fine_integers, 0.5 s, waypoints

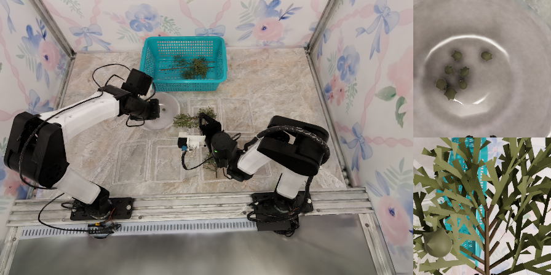R 278 -43 135, 94 33 -9, 7 5 100, 7. L 328 141 91, 40 -18 -90, -4 -98 18, 13. Camera -169 -39 838, 46 -2 -89, -4 -100 0
27837,-4336,13493,10625,15373,13906,666,32828,14086,9141,28912,-57,6025,1310

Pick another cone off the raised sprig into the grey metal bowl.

27824,-4322,13609,16314,12451,17982,0,34365,12867,6329,28663,-1518,6655,0
